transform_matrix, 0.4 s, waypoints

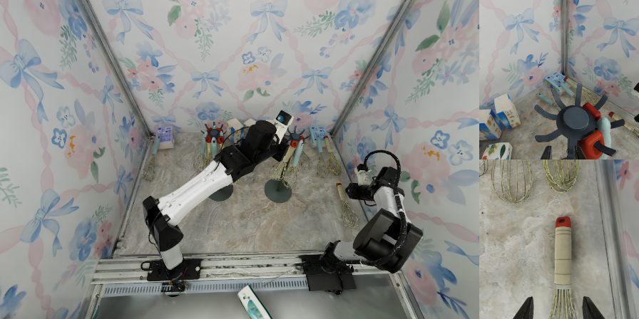R 275 -468 122, 51 -5 -86, -12 -99 -1, 39. L 331 -107 417, 66 -69 -29, -72 -69 1, 18. Camera -130 79 913, 60 -5 -80, -4 -100 3
right matrix: 0.850 -0.116 0.514 0.275 -0.102 -0.993 -0.054 -0.468 0.517 -0.007 -0.856 0.122; gripper: 0.039
left matrix: 0.209 -0.722 0.659 0.331 -0.202 -0.691 -0.694 -0.107 0.957 0.012 -0.290 0.417; gripper: 0.018

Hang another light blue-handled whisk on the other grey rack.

right matrix: 0.860 -0.116 0.497 0.270 -0.105 -0.993 -0.050 -0.471 0.500 -0.010 -0.866 0.101; gripper: 0.040
left matrix: 0.217 -0.721 0.658 0.341 -0.221 -0.693 -0.686 -0.106 0.951 0.004 -0.310 0.409; gripper: 0.019
